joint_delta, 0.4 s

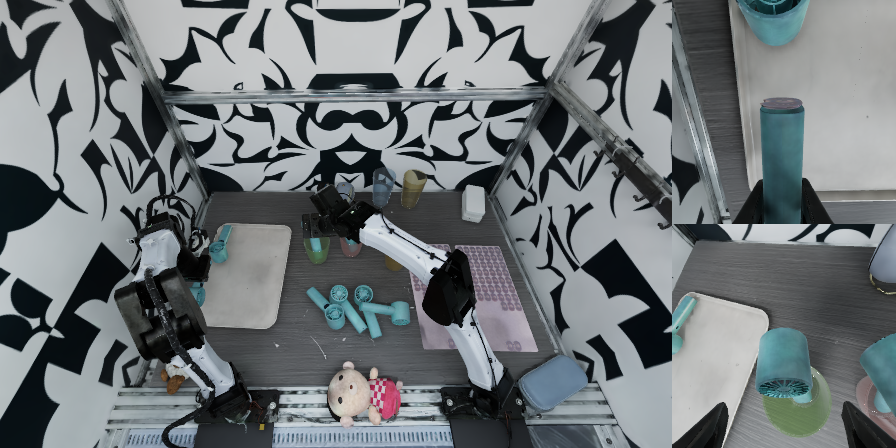R joints 47 133 128 -44 9 29, 444 110 174, 56 37 -74, 30 -93 -23, 78. L joints 27 100 78 -61 5 31, 312 451 102, 12 -1 -99, -6 -100 1, 22. Camera -119 66 887, 62 -1 -78, -1 -100 0

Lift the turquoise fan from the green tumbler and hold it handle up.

R497545558471490496501 L500501463554504495489
